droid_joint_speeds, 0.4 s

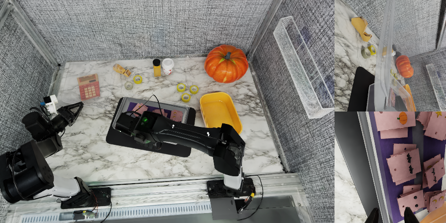R joints 65 109 94 -66 21 -4, 224 23 130, 38 -3 -92, 84 -40 36, 28. L joints 27 89 28 45 65 -52, 360 323 162, 79 -61 -11, -17 -39 91, 13. Camera -87 -25 889, 47 -3 -88, -6 -100 0

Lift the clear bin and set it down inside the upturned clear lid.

[0.04, 0.05, 0.07, 0.00, 0.01, -0.15, 0.71, 0.00, 0.02, -0.02, 0.07, -0.03, -0.38, 1.00]
